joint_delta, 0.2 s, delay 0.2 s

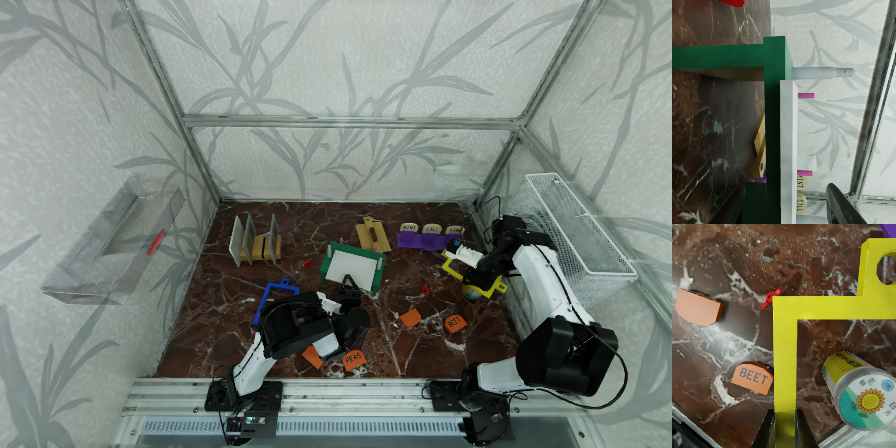R joints -12 84 74 -73 -11 -60, 271 -328 168, 16 17 -97, 74 -67 0, 12. L joints -63 121 39 70 -67 -98, 304 19 83, 99 3 -11, 11 -3 99, 52. Camera -115 62 886, 64 -1 -77, 0 -100 1

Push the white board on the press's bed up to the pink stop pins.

R500500500500500500488 L528466473442617455501
